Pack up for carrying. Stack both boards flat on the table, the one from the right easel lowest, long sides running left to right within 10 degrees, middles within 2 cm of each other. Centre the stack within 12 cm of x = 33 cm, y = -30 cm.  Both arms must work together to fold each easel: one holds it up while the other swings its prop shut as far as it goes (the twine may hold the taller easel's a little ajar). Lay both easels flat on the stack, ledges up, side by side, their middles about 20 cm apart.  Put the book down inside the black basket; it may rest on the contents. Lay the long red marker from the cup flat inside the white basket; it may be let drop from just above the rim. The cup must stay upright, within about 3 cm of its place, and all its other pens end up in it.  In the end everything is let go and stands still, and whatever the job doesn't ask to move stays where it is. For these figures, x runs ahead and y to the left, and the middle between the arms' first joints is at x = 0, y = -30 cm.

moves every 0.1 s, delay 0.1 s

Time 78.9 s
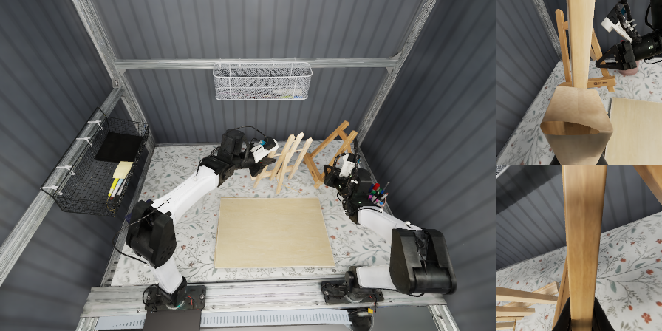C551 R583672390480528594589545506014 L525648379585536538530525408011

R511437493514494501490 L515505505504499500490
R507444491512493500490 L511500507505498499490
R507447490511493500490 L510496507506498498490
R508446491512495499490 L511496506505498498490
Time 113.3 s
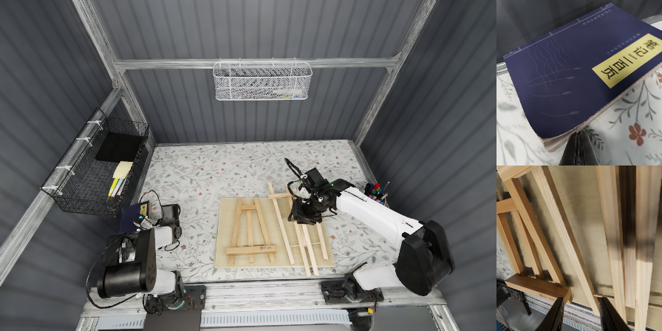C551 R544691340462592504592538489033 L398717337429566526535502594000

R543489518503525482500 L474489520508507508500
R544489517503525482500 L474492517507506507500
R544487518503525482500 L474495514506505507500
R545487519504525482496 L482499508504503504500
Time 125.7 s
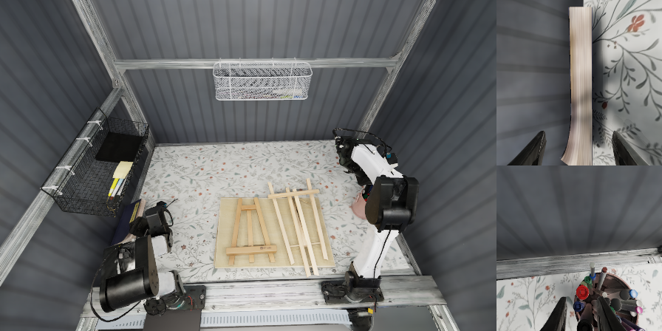C551 R629675375580559494492500400027 L388707340421548538553585502059

hold
L495500507502500502500
L490501514504501505500
L488504513502501505500
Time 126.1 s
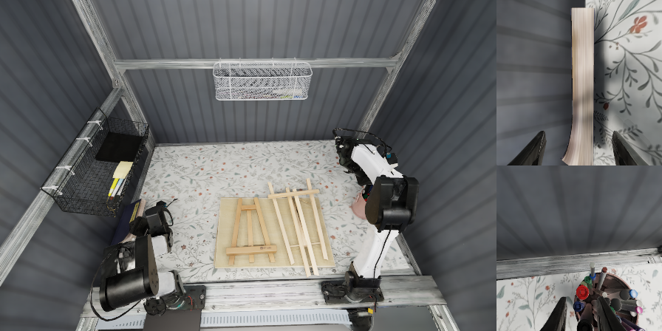C551 R629675375580559494492500400027 L388707341421548538552585503059

L487502511501501505500
L487496510502501505500
L487496510502501505500
L488499508501502504500
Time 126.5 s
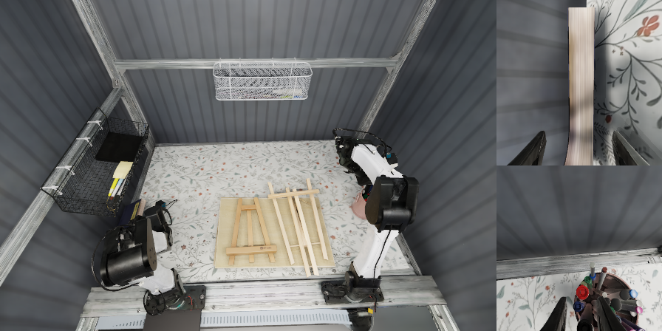C551 R629675375580559494492500400027 L385709343419544538549587503059

L488501508500502503500
L489502508500502503500
L489502509500503503500
L490503508499503502500
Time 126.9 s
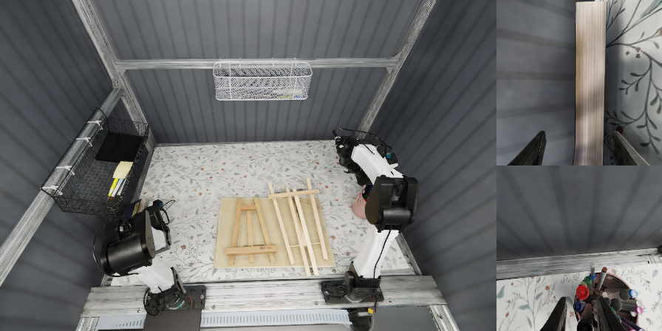C551 R629675375580559494492500400027 L381709344417542537546589504059

L491504507
L493503507
L496504505
L498504503499502499500
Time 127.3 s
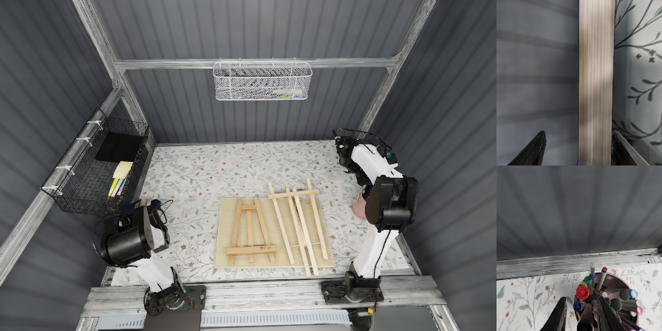C551 R629675375580559494492500400027 L378710345416540537544589504059

L500505502498502499460
L501507502498502499460
L502509501498502499460
L502508501499501499471
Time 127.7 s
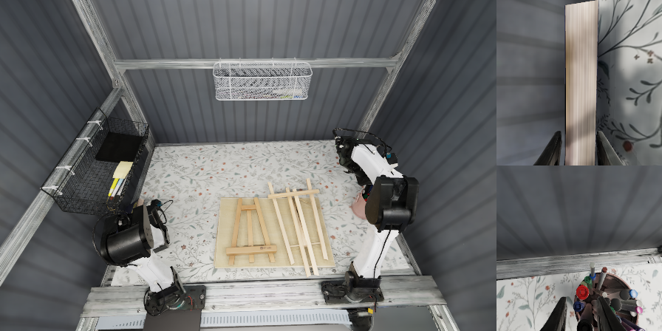C551 R629675375580559494492500400027 L378710346417541537545589503029

L502508501499501499471
L502508501499501499471
L501508501
L501507501
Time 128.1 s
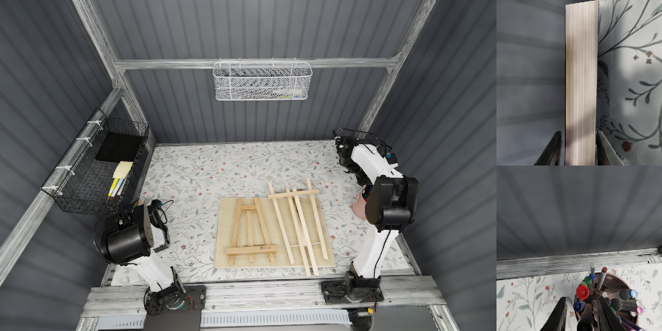C551 R629675375580559494492500400027 L378711346416540537544590503029

L501507501
L501507501
L501507501
L501507501
L501507501
L501507501
L501507501
L501507501
L501507501
L501507501
L501507501
L512499501
L523491502
L532477503503504497490
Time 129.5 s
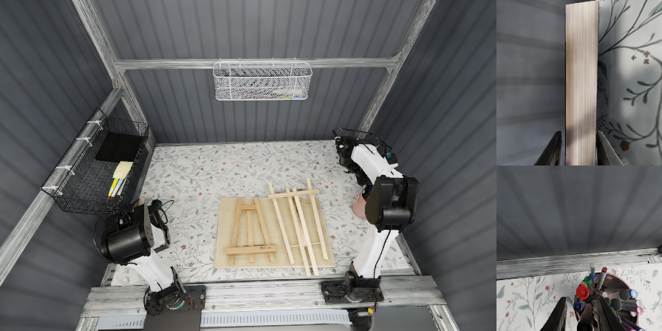C551 R629675375580559494492500400027 L380711346417541537545589502028

L534464505508505497473
L532455504513507496473
L532453503516508495473
L532453504516511493490
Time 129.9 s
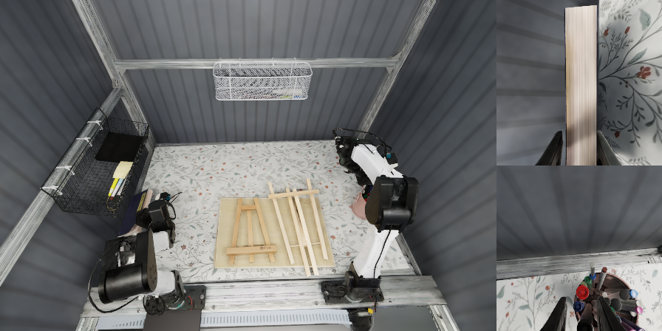C551 R629675375580559494492500400027 L391697350422538549547588507027

L534453507517513492490
L533455509516515492490
L533453512516515492490
L530450513516514492490
